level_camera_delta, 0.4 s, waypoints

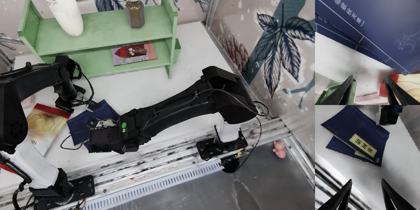R -143 624 232, -34 84 43, 43 -27 86, 62. L -357 671 381, -14 99 8, -34 2 -94, 69. Camera 714, 0 87 49, 100 0 0

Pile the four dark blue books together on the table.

R508492471568429479501 L494526498498505503499
